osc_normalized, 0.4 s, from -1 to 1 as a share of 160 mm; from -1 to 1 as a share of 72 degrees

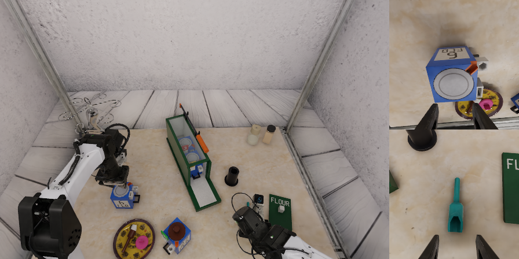R 211 -233 60, 60 -13 -79, -23 -97 -1, 44. L 331 266 142, -1 -1 -100, -10 -99 1, 40. Camera -75 5 863, 69 -4 -72, -4 -100 2

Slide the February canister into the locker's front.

[-0.161, 0.061, -0.154, -0.044, -0.004, 0.065, 0.05, 0.003, 0.000, 0.000, 0.000, 0.000, 0.000, 0.15]
